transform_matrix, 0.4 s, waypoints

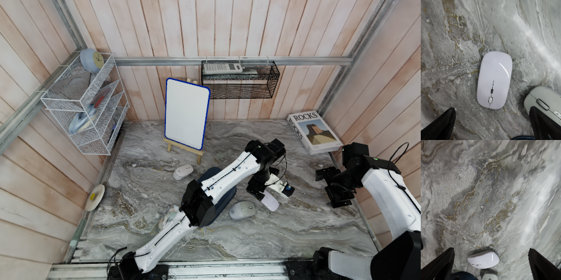R 241 -372 133, 18 0 -98, -97 -16 -17, 84. L 273 -166 89, -14 -31 -94, -76 64 -10, 85. Camera -48 62 800, 63 -1 -77, -2 -100 0
right matrix: 0.154 -0.972 0.176 0.241 -0.988 -0.156 0.004 -0.372 0.023 -0.175 -0.984 0.133; gripper: 0.084
left matrix: -0.637 -0.759 -0.136 0.273 -0.699 0.643 -0.314 -0.166 0.326 -0.105 -0.940 0.089; gripper: 0.085

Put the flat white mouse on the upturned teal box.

right matrix: 0.155 -0.971 0.183 0.241 -0.988 -0.157 0.002 -0.372 0.027 -0.181 -0.983 0.135
left matrix: -0.643 -0.748 -0.163 0.269 -0.682 0.657 -0.321 -0.171 0.347 -0.095 -0.933 0.079; gripper: 0.086
